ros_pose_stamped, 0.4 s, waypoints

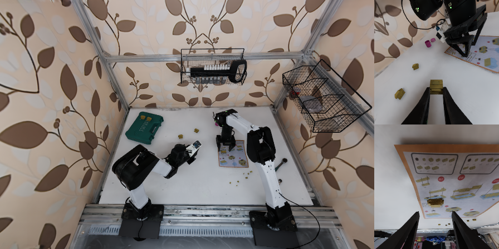R 361 -114 36, -30 -2 -95, 3 -100 1, 60. L 334 61 81, 73 -54 -42, -68 -66 -32, 25. Camera -135 51 881, 63 7 -78, 7 -100 -4
right_pose: {position: {x: 0.3611, y: -0.1138, z: 0.0359}, orientation: {x: 0.989, y: 0.013, z: -0.150, w: 0.009}}
right_gripper: {position: 0.0599}
left_pose: {position: {x: 0.3342, y: 0.0614, z: 0.0814}, orientation: {x: 0.739, y: -0.405, z: 0.532, w: 0.076}}
left_gripper: {position: 0.0246}

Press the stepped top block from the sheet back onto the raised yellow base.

right_pose: {position: {x: 0.3692, y: -0.1131, z: 0.0270}, orientation: {x: 0.988, y: 0.052, z: -0.147, w: 0.011}}
right_gripper: {position: 0.0492}
left_gripper: {position: 0.0000}
